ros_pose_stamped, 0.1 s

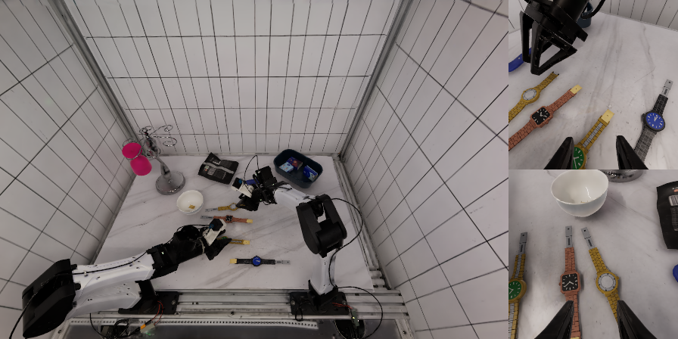R 368 -11 95, 14 76 -64, 97 -24 -7, 39. L 201 36 113, 53 -71 -46, -80 -59 0, 40. Camera -141 -83 891, 66 1 -75, 0 -100 -1
right_pose: {position: {x: 0.3681, y: -0.0109, z: 0.0950}, orientation: {x: -0.721, y: -0.547, z: -0.316, w: 0.285}}
right_gripper: {position: 0.0392}
left_pose: {position: {x: 0.2006, y: 0.0361, z: 0.1132}, orientation: {x: 0.763, y: -0.386, z: 0.464, w: 0.232}}
left_gripper: {position: 0.0395}

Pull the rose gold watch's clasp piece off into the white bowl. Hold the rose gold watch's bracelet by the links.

right_pose: {position: {x: 0.3320, y: -0.0644, z: 0.0906}, orientation: {x: -0.662, y: -0.583, z: -0.347, w: 0.321}}
right_gripper: {position: 0.0395}
left_pose: {position: {x: 0.2518, y: 0.0265, z: 0.1076}, orientation: {x: 0.723, y: -0.513, z: 0.379, w: 0.265}}
left_gripper: {position: 0.0403}
